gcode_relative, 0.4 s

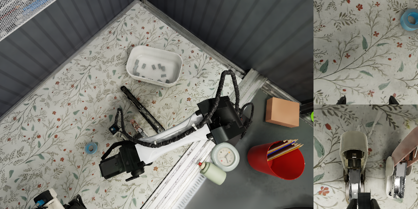R 230 21 60, 30 -13 -94, -8 -99 11, 12. L 245 295 129, 48 -10 -87, -21 -98 0, 47. Camera 139 -8 760, 18 -21 -96, -76 -65 0

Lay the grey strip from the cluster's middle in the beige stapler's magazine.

T1 G91 G1 X-0.7 Y1.8 Z-11.2 A0.1 B-0.1 C0.0 S8.4
T2 G91 G1 X0.0 Y0.0 Z0.0 A0.0 B0.0 C0.0 S47.5
